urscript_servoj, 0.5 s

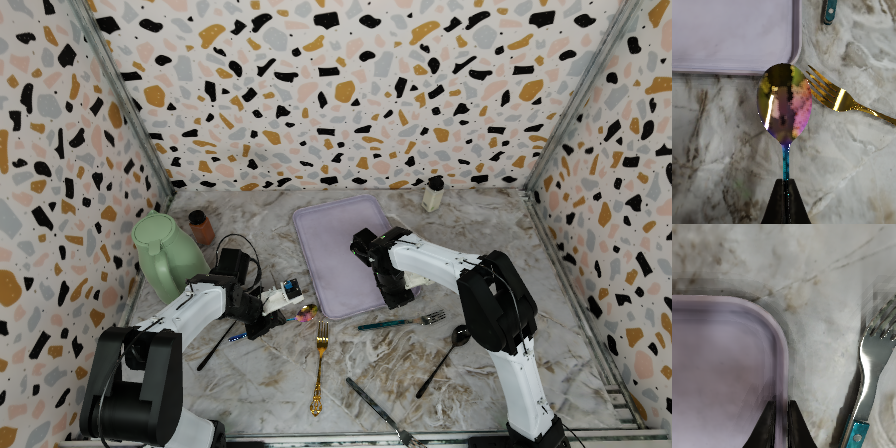R joints 36 128 96 -65 14 111, 342 -100 18, 6 -25 -97, -96 -28 1, 8. L joints -6 88 48 -37 31 60, 272 185 60, 13 -54 -83, -95 -32 6, 4. Camera -111 68 875, 64 -2 -77, -2 -100 0
servoj([0.6354, 2.2286, 1.6840, -1.1356, 0.2395, 1.9402]) # right
rq_move(234) # right
servoj([-0.1127, 1.5281, 0.8310, -0.6444, 0.5444, 1.0432]) # left
rq_move(245) # left

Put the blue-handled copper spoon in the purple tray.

rq_move(255) # right
servoj([-0.1130, 1.5051, 0.8666, -0.6641, 0.5410, 1.0439]) # left
rq_move(255) # left
